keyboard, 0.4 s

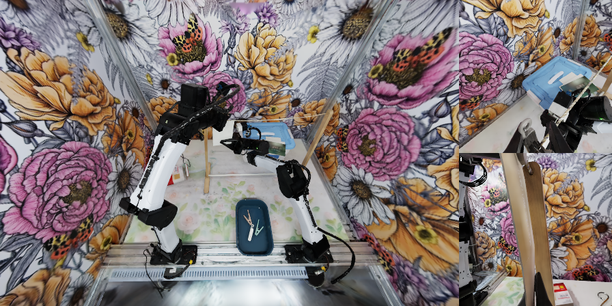R -31 477 479, -92 -34 -20, -24 9 97, 2. L -13 326 480, 54 38 75, 76 15 -63, 27. Camera 795, 0 76 65, 100 0 0

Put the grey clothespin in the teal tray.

R> a1 f2 k1 x2 L> d1 s1 x11
